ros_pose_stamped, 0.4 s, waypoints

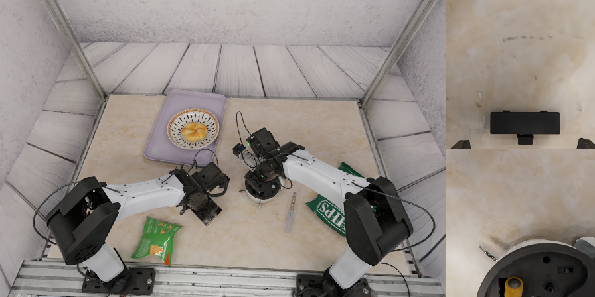R 304 -83 89, 21 22 -95, 75 -66 1, 24. L 219 73 39, 15 -14 -98, -70 -71 -1, 71. Camera -96 -1 867, 55 3 -83, 4 -100 0
right_pose: {position: {x: 0.3036, y: -0.0835, z: 0.0886}, orientation: {x: -0.900, y: -0.407, z: -0.146, w: 0.059}}
right_gripper: {position: 0.0240}
left_pose: {position: {x: 0.2192, y: 0.0734, z: 0.0386}, orientation: {x: 0.921, y: -0.377, z: 0.095, w: 0.035}}
left_gripper: {position: 0.0708}

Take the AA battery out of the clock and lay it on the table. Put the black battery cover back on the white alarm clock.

right_pose: {position: {x: 0.2991, y: -0.0865, z: 0.0697}, orientation: {x: -0.901, y: -0.408, z: -0.137, w: 0.058}}
right_gripper: {position: 0.0228}
left_pose: {position: {x: 0.2218, y: 0.0710, z: 0.0212}, orientation: {x: 0.920, y: -0.378, z: 0.092, w: 0.034}}
left_gripper: {position: 0.0718}
